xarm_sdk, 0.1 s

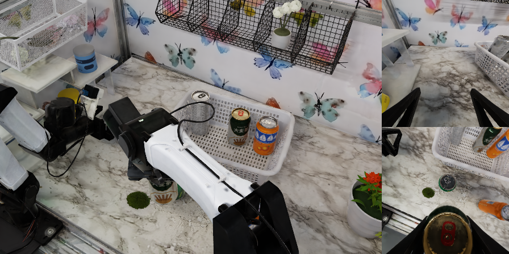R 183 -5 199, 45 16 -88, 44 -90 6, 66. L 352 303 100, 96 -7 -26, -7 -100 4, 93. Camera -229 -328 823, 62 37 -69, 51 -86 0
right.set_servo_cartesian([183.3, -4.9, 198.5, 175.8, -28.1, 27.9])
right.set_gripper_position(599)
left.set_servo_cartesian([352.3, 303.0, 99.7, 171.8, -74.5, 4.1])
left.set_gripper_position(850)

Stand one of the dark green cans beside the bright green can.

right.set_servo_cartesian([164.9, -2.4, 191.2, 179.3, -33.9, 27.2])
right.set_gripper_position(468)
left.set_servo_cartesian([352.4, 302.9, 99.8, 171.9, -74.5, 4.0])
